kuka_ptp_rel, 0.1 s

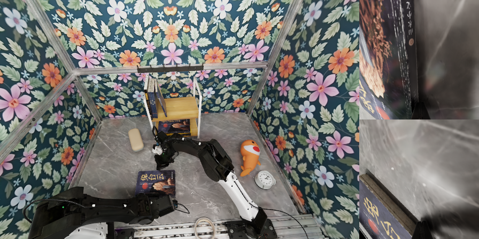R joints 44 140 111 -49 -30 20, 311 113 13, -23 50 -84, 40 -74 -55, 0. L joints -73 80 29 -30 -32 20, 146 128 13, 53 3 -85, -85 4 -53, 0. Camera -99 0 821, 70 -3 -71, -6 -100 -2

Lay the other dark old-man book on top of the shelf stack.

R: PTP_REL {A1 -0.02, A2 0.04, A3 0.13, A4 0.15, A5 -0.02, A6 0.05}
L: PTP_REL {A1 -0.16, A2 -0.19, A3 0.34, A4 -0.52, A5 0.20, A6 -0.04}
